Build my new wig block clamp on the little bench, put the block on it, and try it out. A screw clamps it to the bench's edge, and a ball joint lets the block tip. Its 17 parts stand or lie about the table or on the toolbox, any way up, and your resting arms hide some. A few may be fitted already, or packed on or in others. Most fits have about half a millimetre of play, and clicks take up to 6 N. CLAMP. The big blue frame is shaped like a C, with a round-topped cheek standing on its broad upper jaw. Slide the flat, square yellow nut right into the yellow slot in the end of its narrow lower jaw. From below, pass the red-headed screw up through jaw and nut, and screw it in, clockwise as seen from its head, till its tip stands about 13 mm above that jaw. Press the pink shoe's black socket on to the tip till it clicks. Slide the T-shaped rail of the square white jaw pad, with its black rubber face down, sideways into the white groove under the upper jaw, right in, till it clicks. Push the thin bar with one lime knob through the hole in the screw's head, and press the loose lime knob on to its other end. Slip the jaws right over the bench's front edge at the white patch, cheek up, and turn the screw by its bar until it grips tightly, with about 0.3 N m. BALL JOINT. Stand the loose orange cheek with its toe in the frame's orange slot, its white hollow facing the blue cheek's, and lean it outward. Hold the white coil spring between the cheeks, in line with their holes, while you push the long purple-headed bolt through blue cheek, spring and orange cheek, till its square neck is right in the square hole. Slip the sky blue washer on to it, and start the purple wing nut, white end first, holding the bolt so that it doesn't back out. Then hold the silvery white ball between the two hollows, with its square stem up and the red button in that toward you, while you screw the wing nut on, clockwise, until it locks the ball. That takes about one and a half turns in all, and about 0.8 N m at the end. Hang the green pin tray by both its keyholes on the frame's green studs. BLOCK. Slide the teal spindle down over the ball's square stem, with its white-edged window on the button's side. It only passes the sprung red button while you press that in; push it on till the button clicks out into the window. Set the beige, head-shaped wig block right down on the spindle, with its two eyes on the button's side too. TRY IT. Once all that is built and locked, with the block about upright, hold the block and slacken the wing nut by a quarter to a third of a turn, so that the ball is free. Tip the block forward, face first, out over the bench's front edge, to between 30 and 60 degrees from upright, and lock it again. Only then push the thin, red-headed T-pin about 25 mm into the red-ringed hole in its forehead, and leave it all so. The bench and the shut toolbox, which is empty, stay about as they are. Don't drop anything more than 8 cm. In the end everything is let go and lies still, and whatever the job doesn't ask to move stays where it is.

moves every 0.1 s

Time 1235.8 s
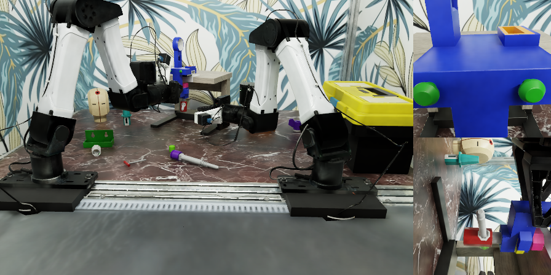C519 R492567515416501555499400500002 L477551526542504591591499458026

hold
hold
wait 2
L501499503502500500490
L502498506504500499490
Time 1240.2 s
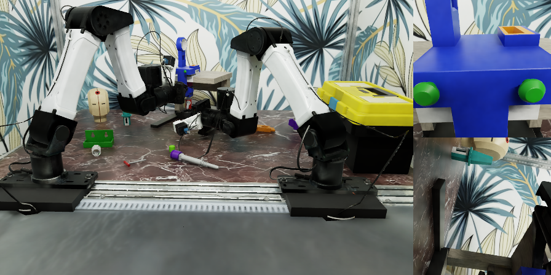C519 R478571519422501563487402486003 L480552534541498591591499458026

R495498508 L501504500
R494498508503501499500 L501504501
R493496510503501500500 L500504501
R493496510503501500500 L501504501
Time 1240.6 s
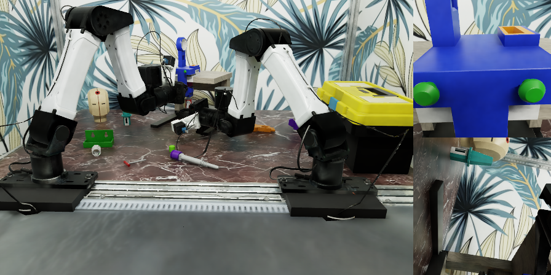C519 R476571520422501563487402485003 L480552534541498591591499458026

R495496508503501499500 L501504501
R498497506503502499500 L501504501
R499498504503502499500 L501504500
R499497504503502499500 L501504501
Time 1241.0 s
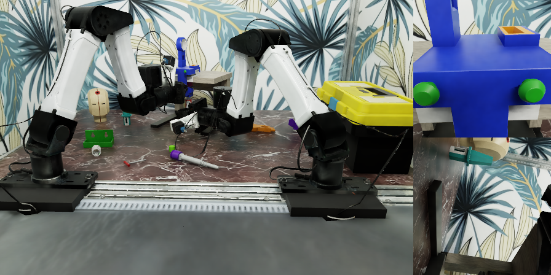C519 R476571521422501563487402485003 L480552534541498591591499458026

R499497504 L500504501
R499497504 L500504501
R499497503 L501504501
R500498502 L501504500
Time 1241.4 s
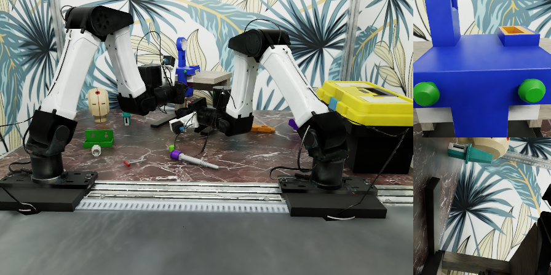C519 R475570522423501564486402483003 L480552534541498591591499458026

L501504501
L501504501
L501504500
L500504501
L500504501
R503498503 L501504501
R505498506 L501504500
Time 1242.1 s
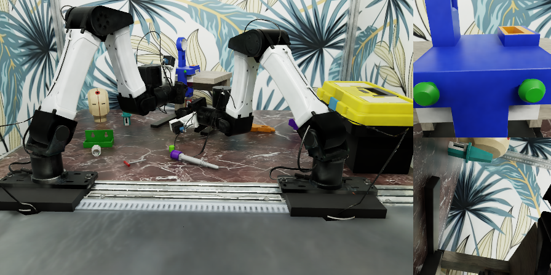C519 R475570522423500564485403483003 L480552534541498591591499458026

R507497506499499501500 L501504500
R507497506 L500504501
R510499505497498501500 L501504501
R512498503496497502500 L501504500
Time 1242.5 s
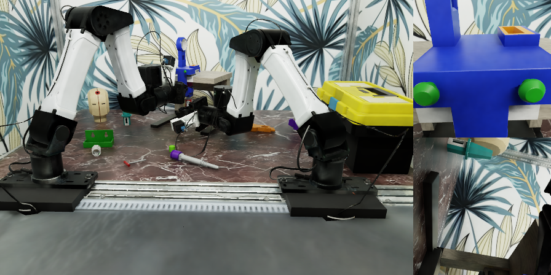C519 R476570523423500564485403483003 L480552534541498591591499458026

R513497502496496503500 L500504501
R514496502495496503500 L501504501
R515496502494496503500 L501504500
R516496502494497503500 L501504500
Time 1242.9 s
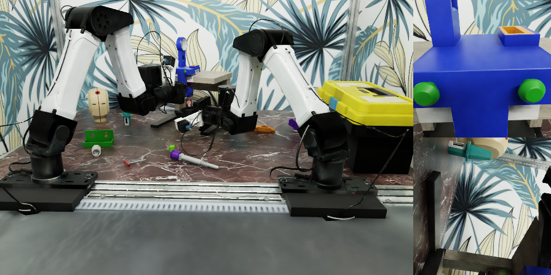C519 R479570524420501560488402485003 L480552534541498591591499459026

R518496503493497503500 L501504501
R519495504493498503500 L501504501
R519494505493498504500 L501504501
R517492504494498504500 L501504500
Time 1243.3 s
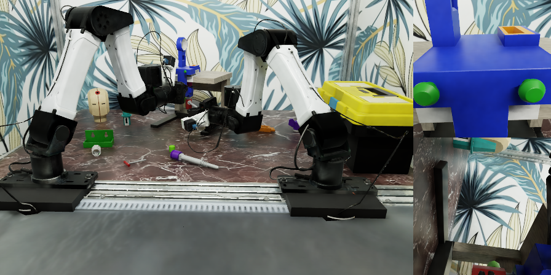C519 R483571526420502560489401489003 L480552534541498591591500459026

R514490502494496504500 L501504501
R513490502494496504500 L501504500
R512489503494496504500 L501504500
R512487504494496504500 L501504501
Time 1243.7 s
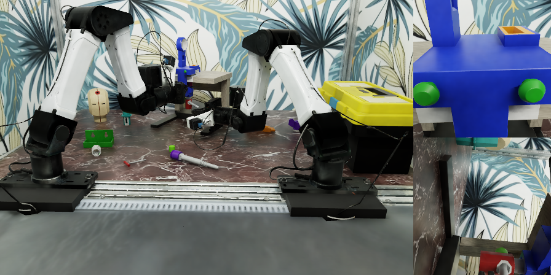C519 R487573527419504558491400495003 L480552534541498591591500459026

R511485505495495504500 L501504501
R510483507495495504500 L501504501
R510480509497496504500 L501504500
R510480509497496504500 L501504500
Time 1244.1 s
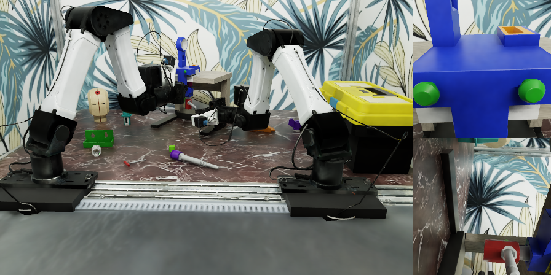C519 R490573530417505556493400500003 L480552534541498591591500459026

R509480501498496504500 L500504501
R508480493500496504500 L501504501
R513482489500494503500 L501504500
R520482487500492502500 L500504501
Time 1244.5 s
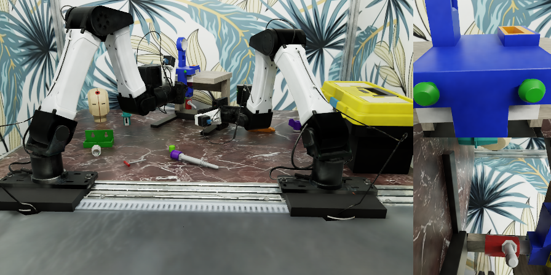C519 R492573529415506553494400502003 L480552534541498591591500459026

R525481492501492502500 L501504500
R525480496501494502500 L501504500
R519482495501494502500 L501504500
R511484493501494502500 L501504501
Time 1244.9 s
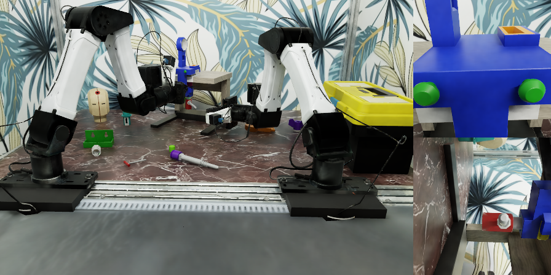C519 R499572529414506551495400502003 L480552534541498591591500459026

R508485495500495502500 L500504501
R508485498501496501500 L501504501
R509485502501497501500 L501504500
R510485504501497501500 L501504500
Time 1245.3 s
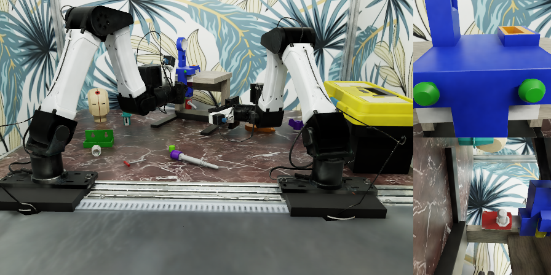C519 R501572529412505548495400502003 L480552534541498591591500459026

R509484506501497501500 L501504501
R508486505501497501500 L501504500
R506488502 L501504501
R504490500 L501504501
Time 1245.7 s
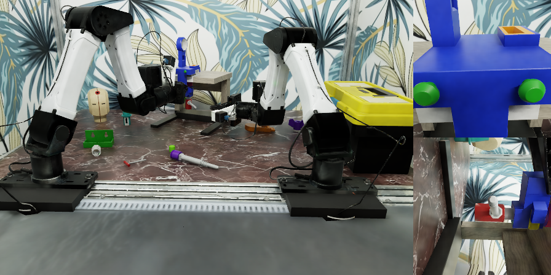C519 R503570531412504547496400500003 L480552534541498591591500459026

R504492499 L501504501
R504491499 L501504501
R504491500 L501504500
R504491500 L501504501
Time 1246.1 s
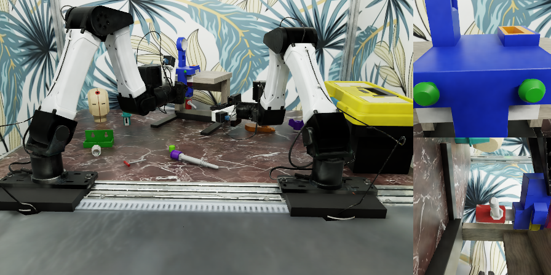C519 R503570531411504546496400501003 L480552534541498591591500459026

R503491500 L501504501
R502490500 L501504500
R500490500 L501504500
R500493500 L501504501
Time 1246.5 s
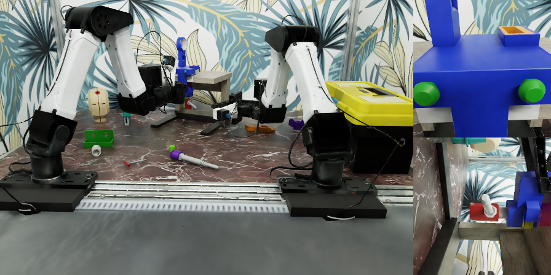C519 R503568531411504545496400500003 L480552534541498591591500459026

L501504501
L501504500
R501502500 L501504500
R501502500 L500504501
L501504501
L501504501
L501504500
L501504500
L500504501
L501504501
